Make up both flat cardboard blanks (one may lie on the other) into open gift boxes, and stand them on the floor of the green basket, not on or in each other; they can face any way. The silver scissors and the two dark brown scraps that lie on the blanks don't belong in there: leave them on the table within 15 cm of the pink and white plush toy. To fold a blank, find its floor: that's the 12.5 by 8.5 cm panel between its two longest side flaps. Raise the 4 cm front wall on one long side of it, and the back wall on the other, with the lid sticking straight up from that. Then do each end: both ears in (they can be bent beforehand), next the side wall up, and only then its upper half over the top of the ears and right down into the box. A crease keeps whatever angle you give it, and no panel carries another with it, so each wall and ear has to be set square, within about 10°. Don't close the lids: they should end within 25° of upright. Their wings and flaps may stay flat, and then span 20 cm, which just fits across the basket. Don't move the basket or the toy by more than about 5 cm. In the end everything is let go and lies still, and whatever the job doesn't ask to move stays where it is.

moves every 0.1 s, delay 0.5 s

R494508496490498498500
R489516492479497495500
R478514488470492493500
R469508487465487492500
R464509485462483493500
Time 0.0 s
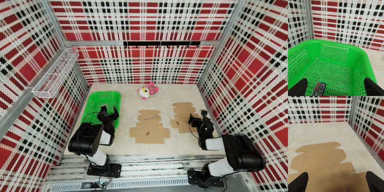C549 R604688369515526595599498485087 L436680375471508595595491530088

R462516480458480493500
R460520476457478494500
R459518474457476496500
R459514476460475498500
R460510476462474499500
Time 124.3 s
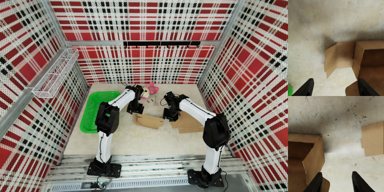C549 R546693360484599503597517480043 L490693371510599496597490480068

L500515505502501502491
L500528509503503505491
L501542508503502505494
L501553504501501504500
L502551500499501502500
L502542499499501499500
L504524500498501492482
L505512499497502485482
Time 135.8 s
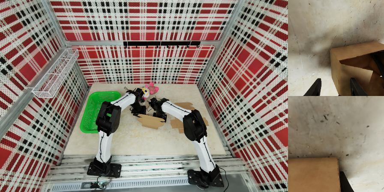C549 R534712362505600498597494478011 L502700370535593492591464478044

R505428502508500521500 L507511495496500499500
R516431498508499517500 L500510500500499509500
R526439494507499513500 L492510504505498519500
R543451490504498508540 L490510505507498525488
R556460485503497504540 L488508505508498527488
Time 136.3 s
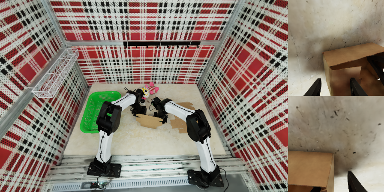C549 R532710362490599498597510480030 L503702370535593490591463479044

R562464483502497502539 L487506505507498526481
R563465482502498501518 L487505505507498524488
R548472487502499500509 L490501505506499519485
R536480491502500500500 L493498504505499514491
R521484492 L493496504504499509483
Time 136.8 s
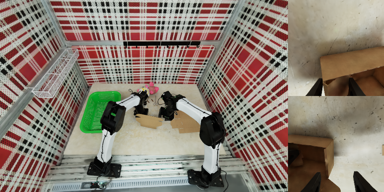C549 R540694363474597503594526480058 L505707368523597490594475479036

R511484491 L492496504503499507487
R506482492 L491497504502499505500
R506481492 L491497503502499505500
R506481492 L492497503502500504500
R505481492 L492498503502500506497
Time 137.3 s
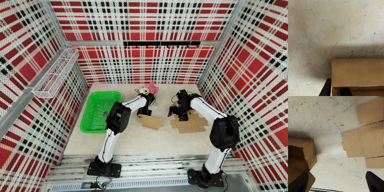C549 R560691362474597503594526478086 L506709369504600496597495477009

R504482493 L493499503503500508497
R503485496 L496499503502500507497
R502492498 L498501501501500504497
R501499499 L498501500
L497501499
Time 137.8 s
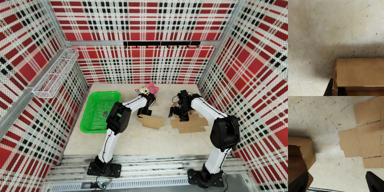C549 R561691361475597502594525479086 L505709369502600497597497477004

L498501499
L498501499
hold
hold
hold
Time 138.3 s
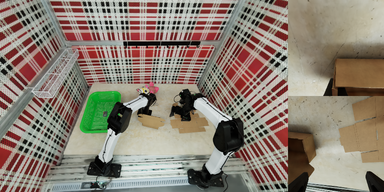C549 R562686359474596504594527480086 L504708370496600499597503477004

L495481496499500501497
L490461492498499502497
L482437491497498502497
L477418492498496501497
L472412494501495498497
L466412497504494497497
L458431498506495496497
L454449499507497495497
L439469496503498497497
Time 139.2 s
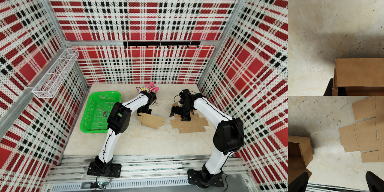C549 R562686359474596504594527480086 L502701368493600495597506477004

L428482495500498499497
L419490496500498499497
L416493496501498499497
L416493495503499498497
L417492497505500498497
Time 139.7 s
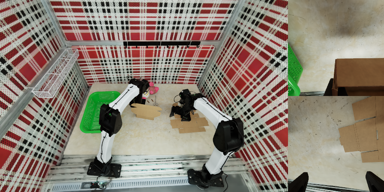C549 R562686359474596504594527480086 L489676370497600501599503486004

L417494499505500498497
L418496501505500498498
R509502501506496495500 L425501503505501498498
R518503501511492490500 L432505503504502499498
R530510495515486483500 L448517505504504499498
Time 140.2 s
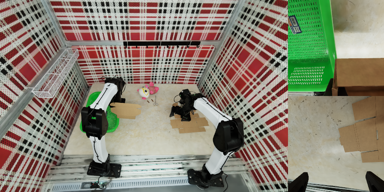C549 R562686359474596504594527480086 L454675367496600495600504498004

R538510494519482479500 L459529508504504499498
R540511493521481478500 L473540509504504499498
R539513496520481479500 L483546509505503500498
R529519497519485484500 L489548509505503500498
R521523497517489490500 L491547510506503500498
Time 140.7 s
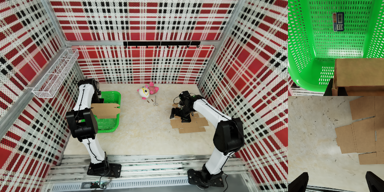C549 R564691358477597504596523484086 L421676365497600497600503508004

R513523501512494494500 L491542510506502500498
R508520508508497496500 L491539508505502500498
R504514516506499497500 L493531507504502500498
R503515514502499497500 L495525505504502500498
R503516506499500497500 L495515505504501500498
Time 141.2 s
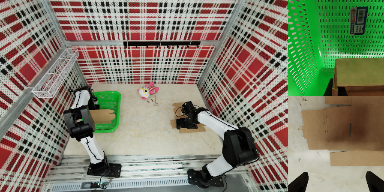C549 R577702347496599514600503506086 L413692363498600495600503508004

R503514502498500498500 L496508504504501501498
R502508502 L496503504503501501498
R502507502 L497502503
R503507502 L498502502
R503507502 L498502502
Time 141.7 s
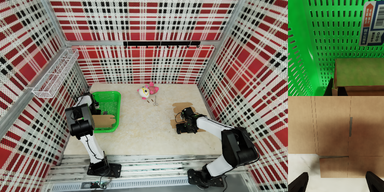C549 R579711346499599516599500510086 L411706363498600495600503507004

R503507502 L498502501
R503507502
R502507502
R503507502
R503507502
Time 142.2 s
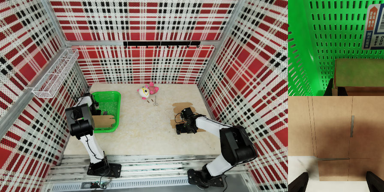C549 R579712346499599516599500510086 L411707364497600497600504507004

R502507502
R503507502
R503507502
R503507502
R507505501500501498487 L501499499500500499519
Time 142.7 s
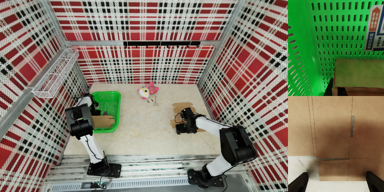C549 R579712346499599516599500510086 L410708364496600497600504506004

R511503501500501498487 L501499500500500499519
R509503501500501498489 L501499500500500499515
R504503500
R503503500500500499494 L504480497499500499500
R503503499500500499495 L507461494497499498500
R504503500500500500492 L509438499498499499500
R507503499499500500494 L510421505500499499500
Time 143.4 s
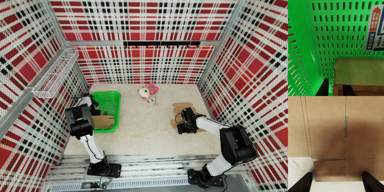C549 R580712347500599516600498509074 L410708364496600497600504506021

R505501499499500504493 L518425507502498500500
R504500498499500508495 L526437504501497500500
R501498497498499516494 L544460501500497498500
R498496496497498522500 L555474502501497497500
R496493496496497532495 L566481508505500490540
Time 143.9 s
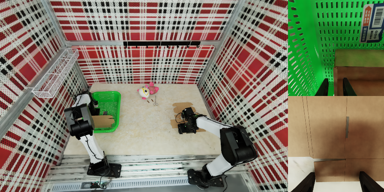C549 R580712347499599516600499510065 L410699364498600495600503506022

R495491496496496539500 L572482515509503484540
R496491497497497540500 L575482518512504480540
R496490498498496538500 L578482520512504477527
R497494499499497522500 L581483522513505477518
R499498501499498508500 L582484522513505477505
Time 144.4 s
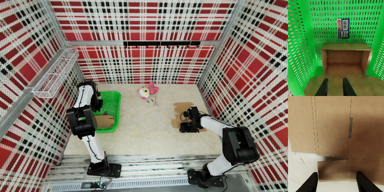C549 R581711348481597515598518509056 L422683369498600497600502505030

R503496505501500484519 L574486520512505479500
R507493509501503468519 L567487517511504480500
R512498509502504452505 L548490513508503486500
R520504509503507444495 L534494510506502491500
R520502510506507445489 L520493508505501495500
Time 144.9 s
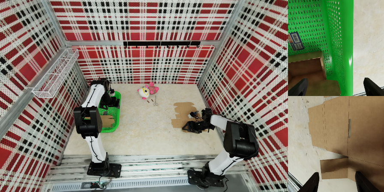C549 R583708348443581514582557504053 L449680375521598505598479496086

R518498511508506448492 L512495506503500497500
R512495512508504463483 L508495504502499497500
R506495512506502476487 L508496503502499498500
R506495512505502487460 L508496503502499498500
R506494511504502492460 L507496503502500498500
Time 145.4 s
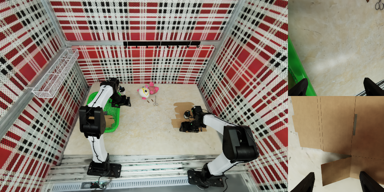C549 R580710347478597510597521509065 L468679380537592510593464487086

R503493510504502495469 L506496502
R501497505502501498490 L504497501
R500497505 L503497501
R500497505 L502497501
R500497505 L501498500
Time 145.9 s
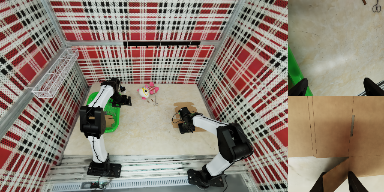C549 R582711348514598515598484510021 L470679381538592512592464487086

R502497503500501512500 L500498500
R505496501499500526500 L499498500
R504496500499500525500 L499498500
R500497497500498517500 L499498500
R489497495501495510500
